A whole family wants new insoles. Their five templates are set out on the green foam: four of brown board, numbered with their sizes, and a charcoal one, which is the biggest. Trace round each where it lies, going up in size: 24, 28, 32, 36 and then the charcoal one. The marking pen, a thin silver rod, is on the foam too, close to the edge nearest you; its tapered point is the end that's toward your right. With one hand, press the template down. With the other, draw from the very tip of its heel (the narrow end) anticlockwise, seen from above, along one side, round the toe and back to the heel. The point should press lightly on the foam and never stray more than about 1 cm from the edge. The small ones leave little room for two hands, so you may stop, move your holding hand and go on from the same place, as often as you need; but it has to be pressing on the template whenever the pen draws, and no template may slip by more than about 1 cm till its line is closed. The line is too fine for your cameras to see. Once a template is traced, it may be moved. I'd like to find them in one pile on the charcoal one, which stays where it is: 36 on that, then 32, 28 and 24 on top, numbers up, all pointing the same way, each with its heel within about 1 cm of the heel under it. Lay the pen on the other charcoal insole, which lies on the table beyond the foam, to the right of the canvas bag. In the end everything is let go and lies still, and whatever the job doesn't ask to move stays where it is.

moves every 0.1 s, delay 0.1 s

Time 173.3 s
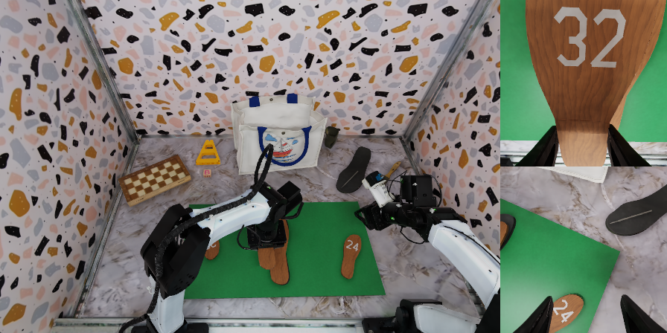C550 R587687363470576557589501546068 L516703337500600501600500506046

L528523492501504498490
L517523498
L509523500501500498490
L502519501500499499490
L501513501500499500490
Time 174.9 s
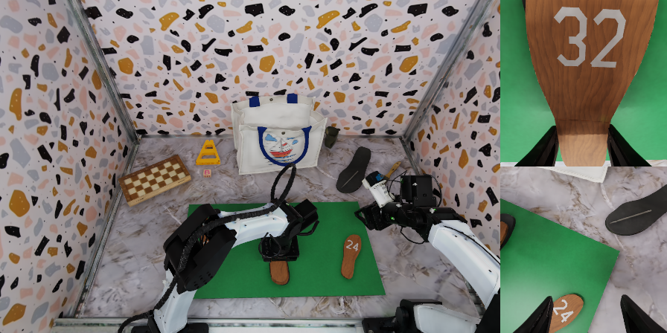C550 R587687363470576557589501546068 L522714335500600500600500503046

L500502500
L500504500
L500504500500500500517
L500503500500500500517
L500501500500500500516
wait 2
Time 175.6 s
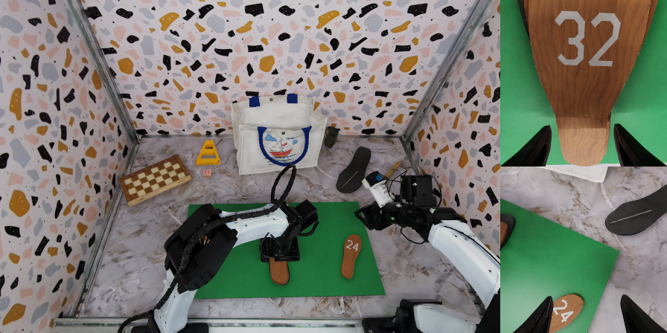C550 R587687363470576557589501546068 L522715335500600501600499503062

hold
L498486499499501499500
L496472498498502499500
L487463503497501499500
L481455508496501499500
L461457523494497498500
L443462533492494499500
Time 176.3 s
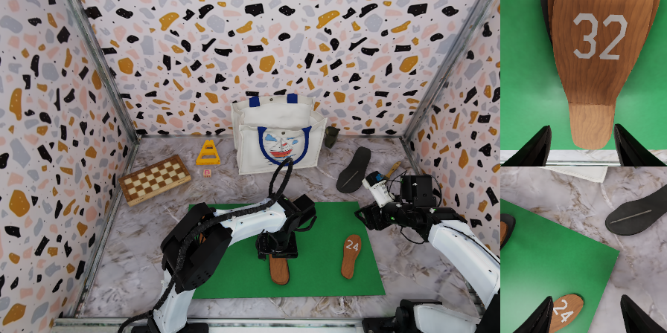C550 R587687363470576557589501546068 L517708337499600496600501505062

L425475539489491499505
L419483539487490499505
L419488537488490496500
L421493537489490494500
L428504535491490493500
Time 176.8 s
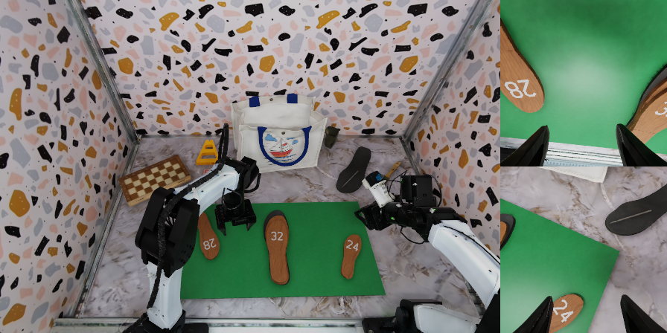C550 R587687363470576557589501546068 L487703355502599485597502526066

L434512535494490493500
L453520522495493494500
L468525512496495496500
L486521504498499497500
L498517502499501497500
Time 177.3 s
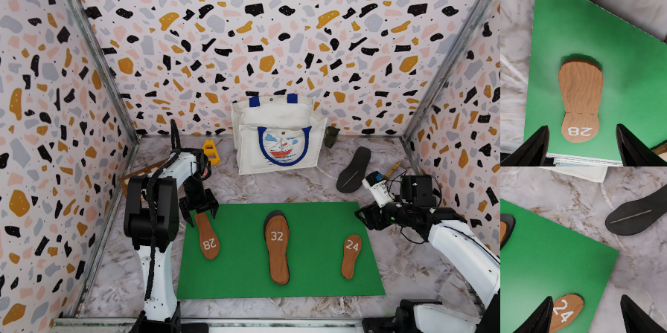C550 R587687363470576557589501546068 L462713366509597477590502543066

L501513500500502497500
L502512501500502497500
L501511499
L501509498499501498500
L501506498
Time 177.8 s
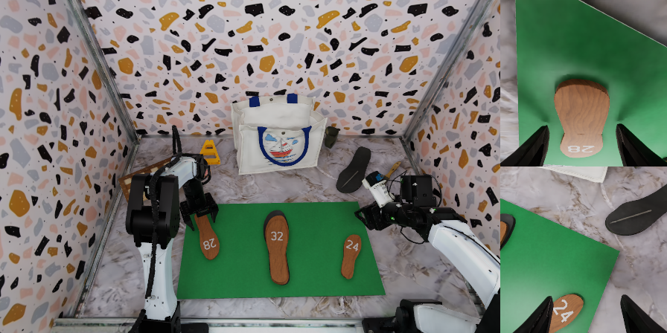C550 R587687363470576557589501546068 L463717366510597476591501542066

L502503498
L501501499
L501500498
L501499498
L501499498
L501500498
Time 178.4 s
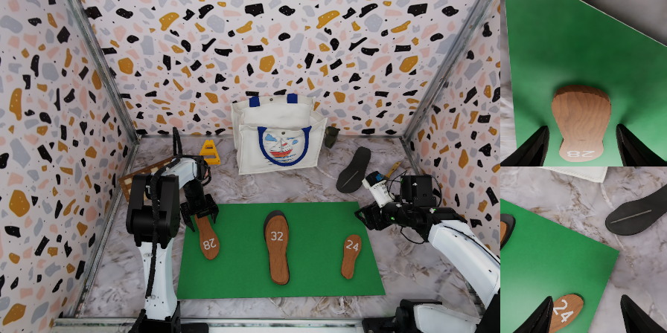C550 R587687363470576557589501546068 L463718366510597477591500542066

L501500498
L500500498
hold
hold
L499500498
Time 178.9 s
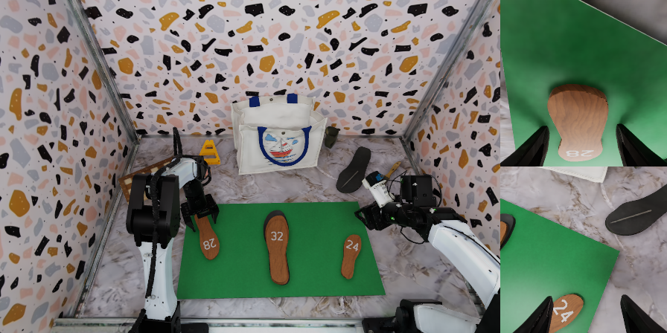C550 R587687363470576557589501546068 L463718366511597476591499541066

L499499498
L499500498499500500486
L499500499499500500486
L499500499500500500460
L499500500500500500460
L500500501500500500460
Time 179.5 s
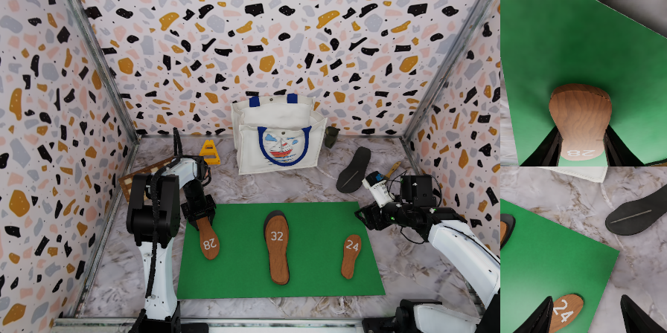C550 R587687363470576557589501546068 L463719365511596475591500541040

L500500501500500500460
L500500501500500500460
L500488500501501500490
L501477499501502501490
L502466499502506501490
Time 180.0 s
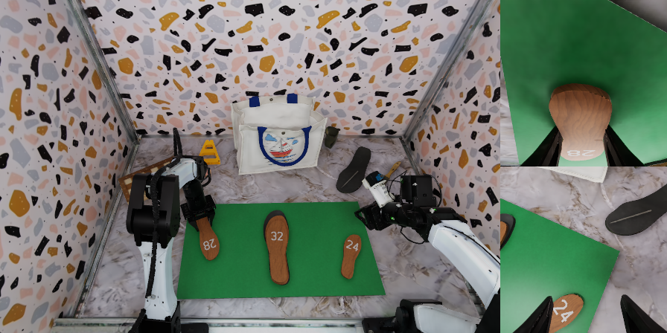C550 R587687363470576557589501546068 L463718364511596473592501540040

L503456501504510501490
L508457499507521500490
L513461494508530499490
L521467493511541498490
L525472495512547497490
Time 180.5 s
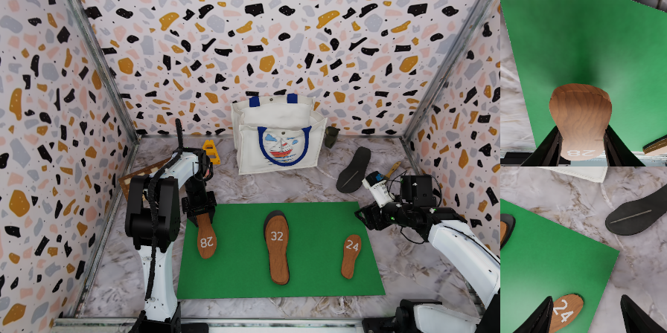C550 R587687363470576557589501546068 L465709363508596474597498523040

L525476495513550497490
L525480493512551498490
L525483492511551498490
L526484494512551498490
L526485495512552498490
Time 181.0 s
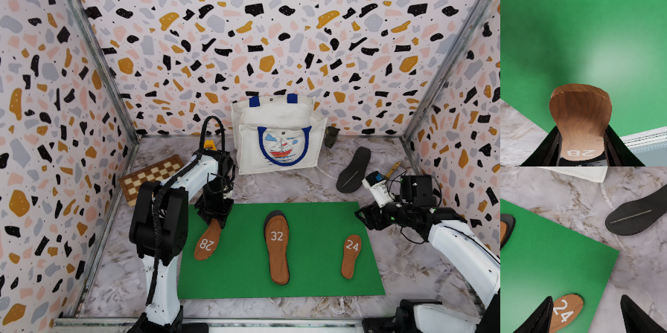C550 R587687363470576557589501546068 L476704357499598480592493462040

L527485496512552498490
L528486496512552498490
L528487497511552498490
L528488496511551498490
L529488496511551498490
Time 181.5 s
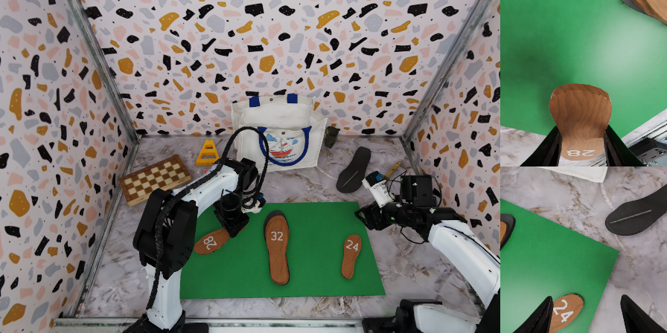C550 R587687363470576557589501546068 L487702351490599489545495411040

L529488495511551499490
L531488495511552499490
L531489495510552499490
L531489495510552499490
L531490495510552499490
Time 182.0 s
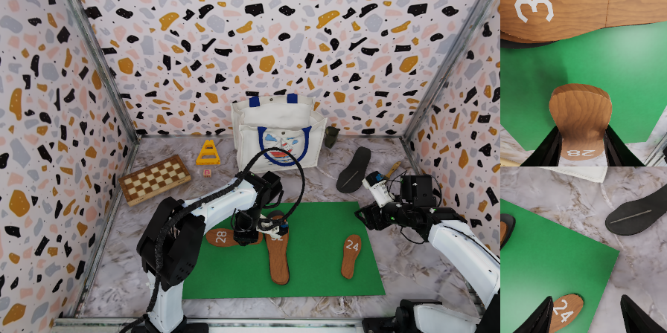C550 R587687363470576557589501546068 L496702346487599499489498401040

L532490494510552500490
L533490494510551500490
L534491494510551500490
L534492493510550500490
L534492492510549501490
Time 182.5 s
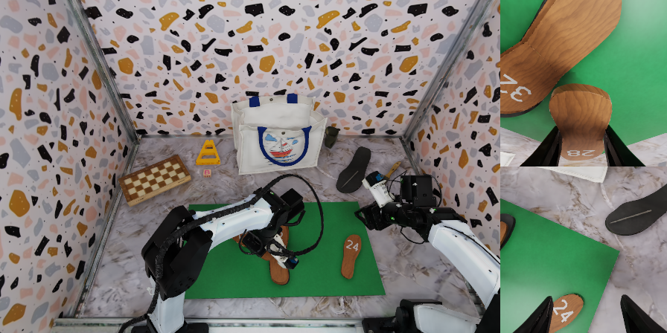C550 R587687363470576557589501546068 L506703340487598511432499427040

L532494492509546501490
L531496493509542501490
L527499494508537501490
L526500494507533500490
L524501495506527499490
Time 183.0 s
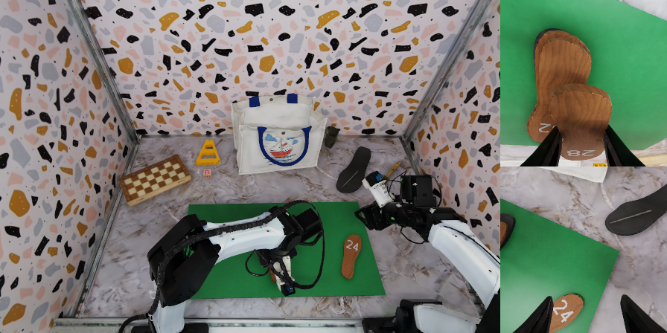C550 R587687363470576557589501546068 L516706334490597521403495476040

L523503496506522498490
L518508499505514497490
L514514501505509497490
L509514503504505498490
L507511502503503498490
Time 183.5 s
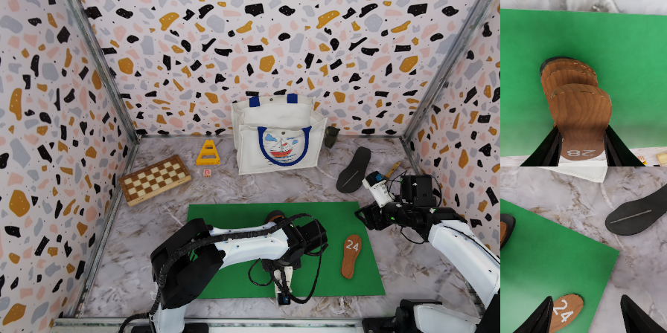C550 R587687363470576557589501546068 L519710332493597524400495493040

L508504502503502497490
L508500502503501497490
L508498502503501497490
L508498502503501497490
L508498502503501497490
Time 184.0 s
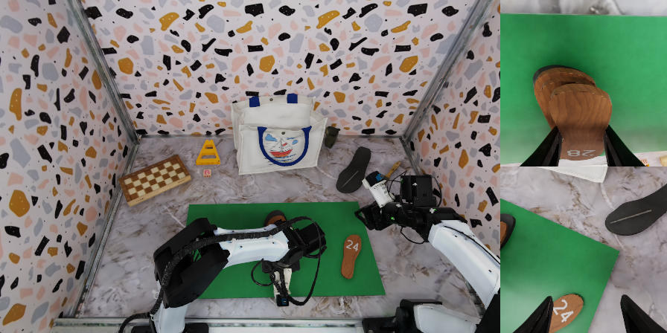C550 R587687363470576557589501546068 L519712332493597524400494494040

L508498502503501497490
L507498501503501498490
L504498501
L502499501
hold
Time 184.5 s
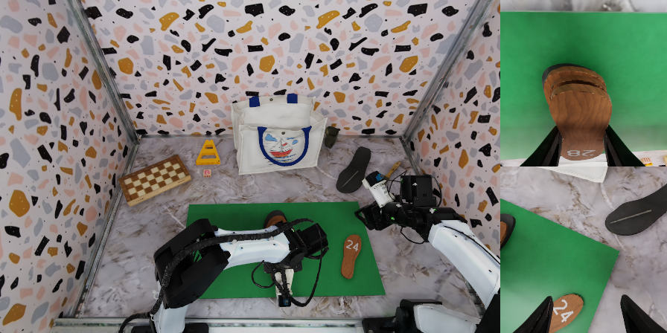C550 R587687363470576557589501546068 L521712332495596526400496495040

hold
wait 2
L500501500
L500503500
L500502500500500500517
L500502500500500500517
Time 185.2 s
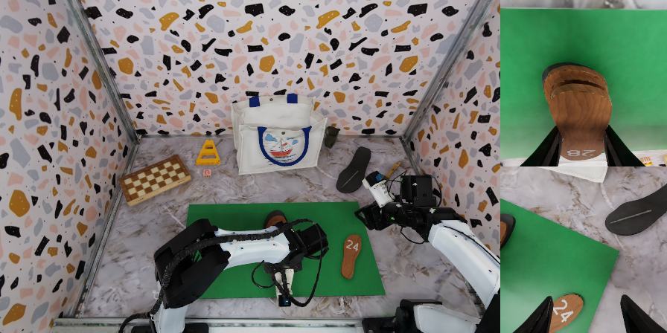C550 R587687363470576557589501546068 L521712333495596527400496495040

L500501500499500500516
hold
hold
hold
R501492497498502500500 L500488499499498498500
R501484493496504501500 L499475499498496497500
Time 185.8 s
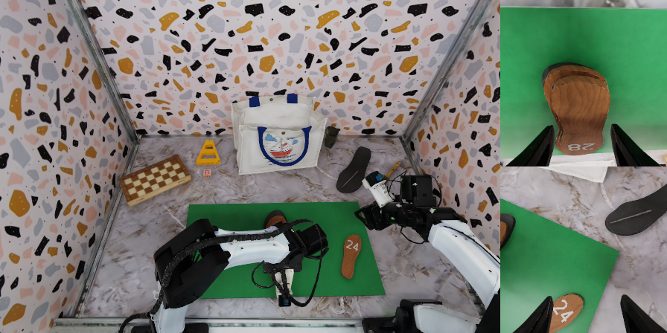C550 R587687363470577557589501546068 L521712333495596527400496495056

R499488486487511504500 L493470500497488494500
R497497478479517507500 L489466501497480490500
R493513464467529509500 L481465510497466482500
R489525452457538509500 L477466516497456476500
R487539443453546504493 L468470520495447473500
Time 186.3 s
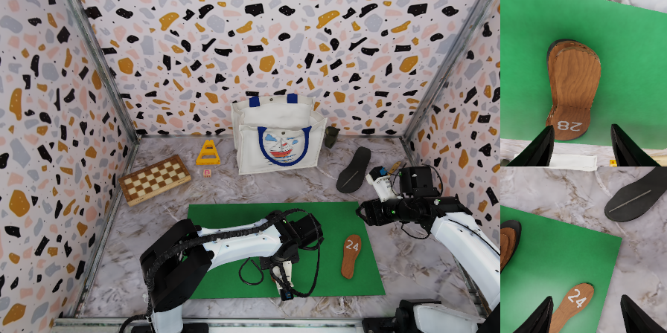C550 R586684359473584547595514529068 L517704335499597525403505475056

R489547437453551497493 L465472520495443471500
R488554443461548491495 L464474520495441469500
R487557452469543488500 L464475520495441468500
R493557464479529488500 L465475520496442466500
R499554474487518490500 L466476521497442466500
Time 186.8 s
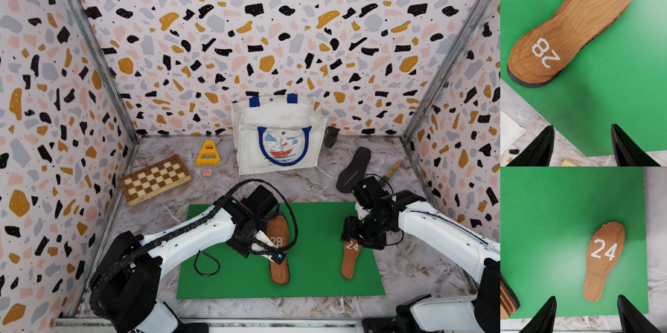C550 R575701340489599509596512476061 L498696343511596525450527418056

R504539486494510493500 L466476521498443465500
R505527492498506495500 L466476522498444464500
R504519496499503496500 L465476523499445463500
R504517495499501496500 L464475524501445462500
R506516492498501496500 L464476523503448462500
